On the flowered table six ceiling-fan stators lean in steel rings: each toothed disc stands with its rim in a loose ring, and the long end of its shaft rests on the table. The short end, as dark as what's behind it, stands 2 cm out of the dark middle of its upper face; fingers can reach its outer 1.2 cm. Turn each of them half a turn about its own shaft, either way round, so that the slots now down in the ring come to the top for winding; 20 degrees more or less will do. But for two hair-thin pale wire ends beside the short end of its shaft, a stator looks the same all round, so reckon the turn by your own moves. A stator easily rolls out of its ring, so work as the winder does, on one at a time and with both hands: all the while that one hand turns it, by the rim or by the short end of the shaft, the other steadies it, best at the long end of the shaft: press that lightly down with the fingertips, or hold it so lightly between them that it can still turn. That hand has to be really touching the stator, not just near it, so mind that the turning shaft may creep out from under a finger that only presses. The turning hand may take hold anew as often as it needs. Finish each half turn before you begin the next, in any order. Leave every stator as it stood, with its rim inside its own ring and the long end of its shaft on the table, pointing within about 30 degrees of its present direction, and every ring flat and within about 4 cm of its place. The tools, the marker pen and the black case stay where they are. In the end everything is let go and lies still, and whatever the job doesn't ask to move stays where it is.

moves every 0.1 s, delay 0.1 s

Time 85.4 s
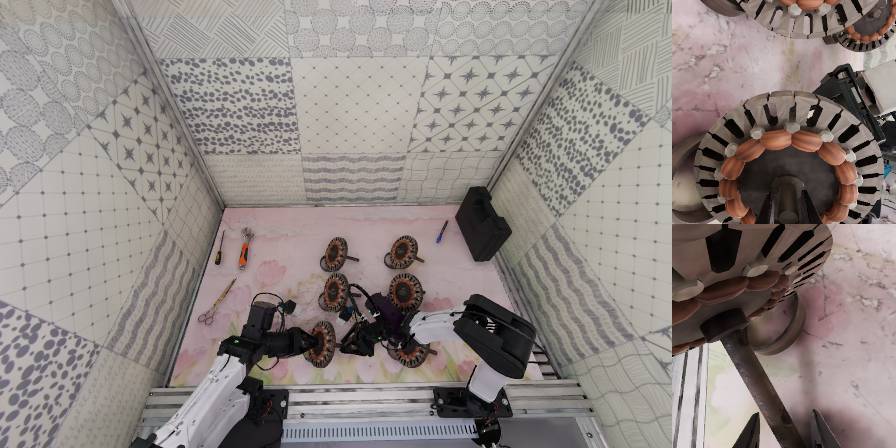C551 R502723306421558483518549586029 L483708306580558516560421485017

R501500505 L501498498579556513490
R501500505 L501498498580557514490
R501501504 L501499498581558514490
R501501503 L501498498582559515490
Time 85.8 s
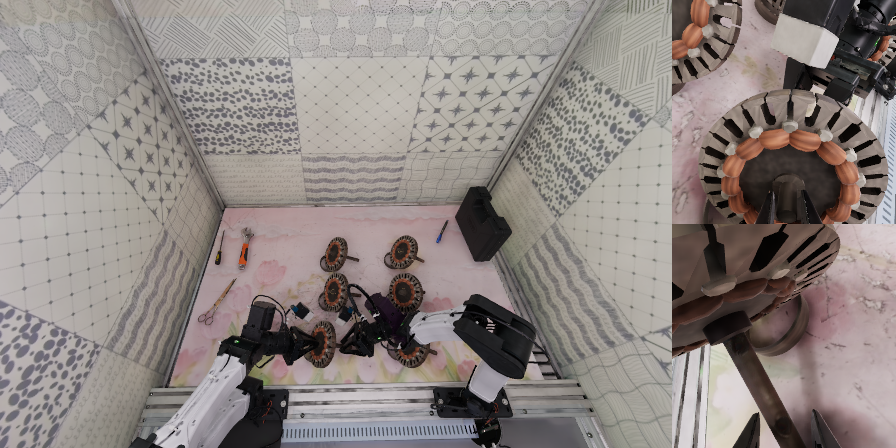C551 R502723306421558483517548586029 L483708306581557516545459421017

R501501502 L501499498584559515490
R501501502 L500499499585560515490
R501501502 L500499498575554513490
R501501502 L500499498566547512490
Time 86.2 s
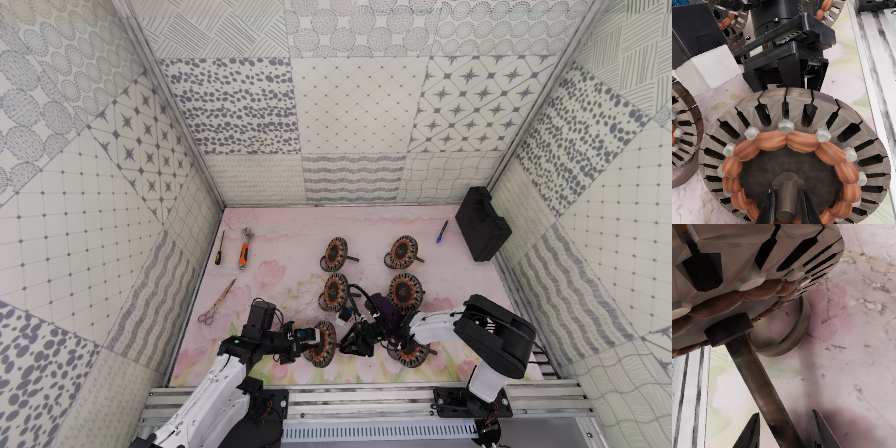C551 R501723306420558483517548586029 L483708306580557516505521402016

L501498497547535508490
L501498497530523505490
L501499497516513503490
L501499496509509501490
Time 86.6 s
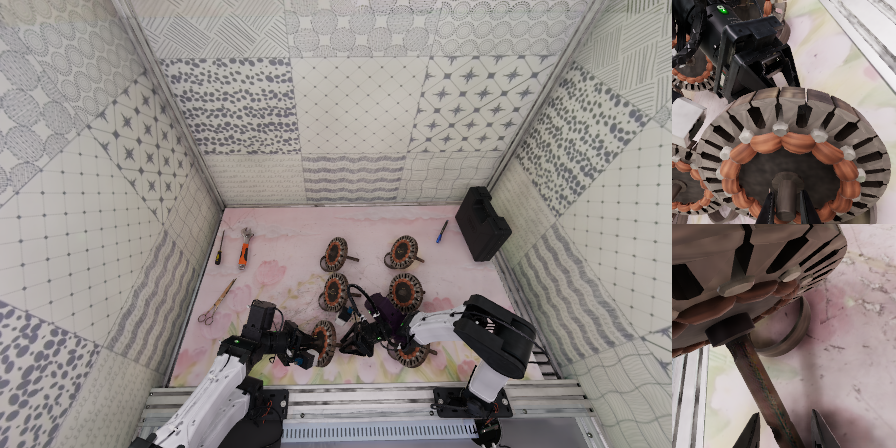C551 R501723306420558484517547586029 L483708306580557517475558423016

L501499496506507501490
L501498496505506501490
L501499496503505500490
L501499496502504500490
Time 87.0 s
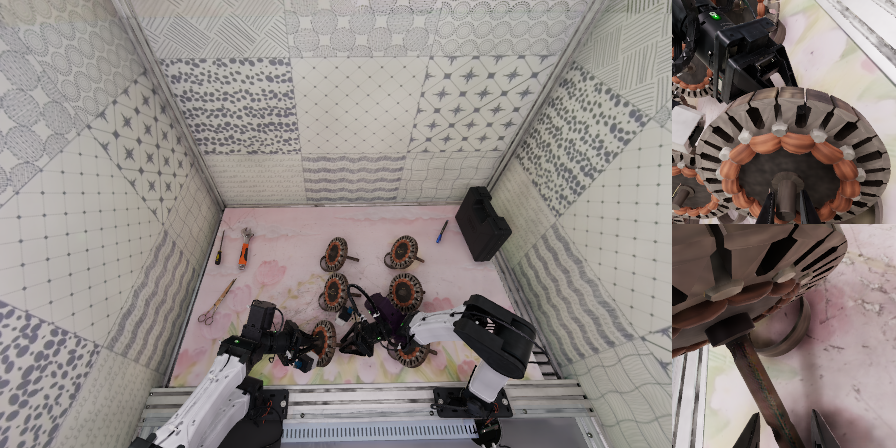C551 R501723306420558484517547586029 L483708306580557517471562427016

L501498496
L501498497
L501498497
L501498497497500499490
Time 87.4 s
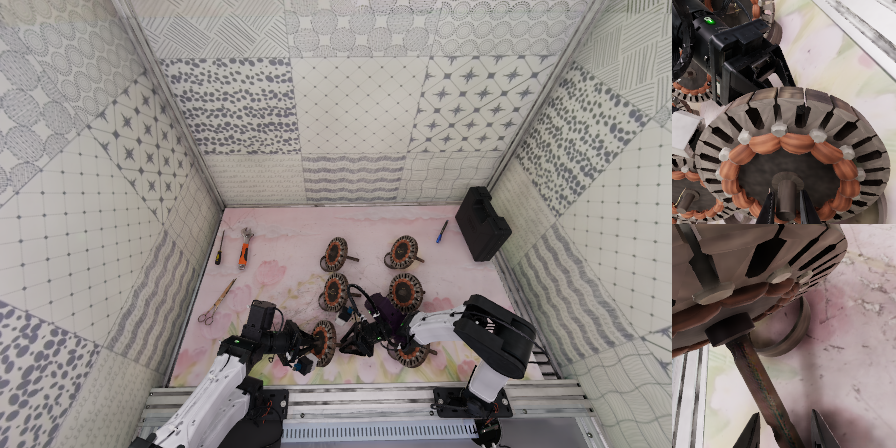C551 R501723306420558484517547586029 L483708306580557517469565431016

R505496501500500500530 L496495496496499499534
R509492502500500500530 L491491496495498499534
R516479501504497501517 L483485499483489496526
R521469494507492501500 L476480506473479495500
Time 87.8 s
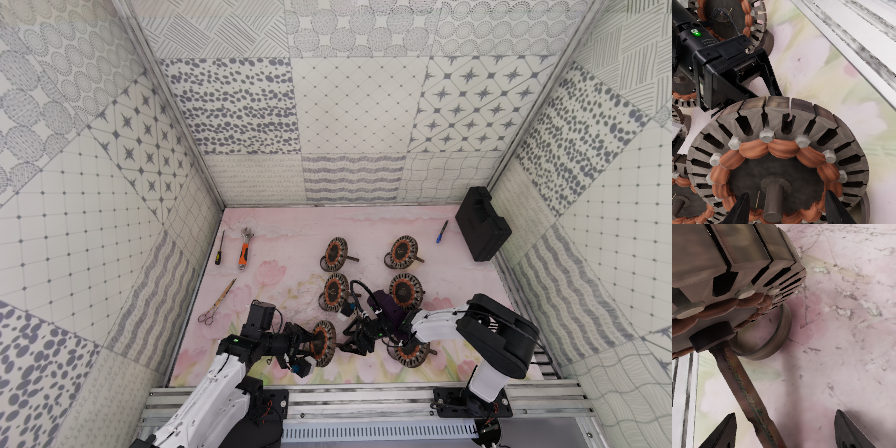C551 R503721311419558489521545587058 L482708304580558513468561427048

R523463492513488499500 L481481516461470492500
R524463491517485498500 L488486520451466491500
R521465494521482496500 L496493524444462490500
R520467498525481494500 L500495529442458490500
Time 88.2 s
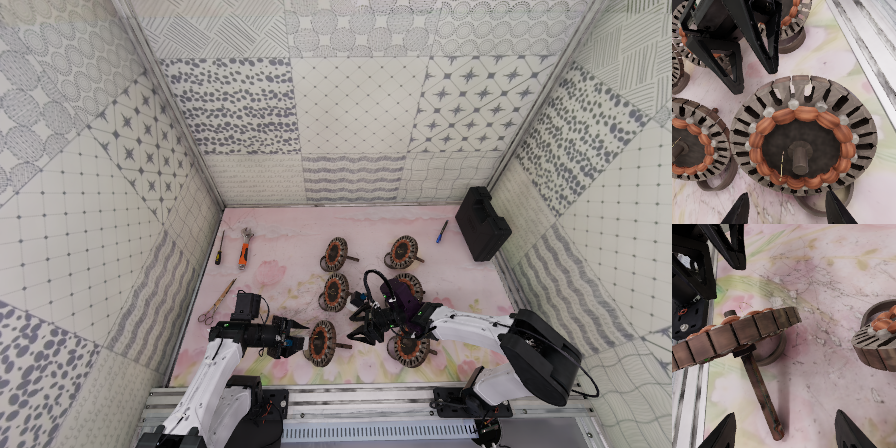C551 R508706316417555498516528594058 L477702308581558513492532406049

R518472505528480493500 L502497533441454491500
R518475509530479492500 L503497535442453491500
R517484516532479491500 L505496538442453491500
R516488521533478490500 L505497539442452492500
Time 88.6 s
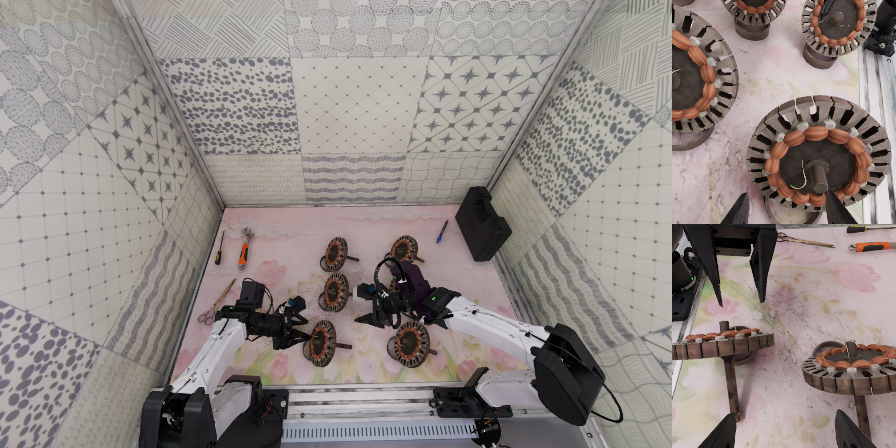C551 R512692325418556507505495600059 L478703314581558509530472409049

R513502524533477489500 L506497540443452492500
R509514528533477488500 L505497540443452493500
R505535524531477487500 L505499541443452493500
R501546521530477488500 L505499543443452493500
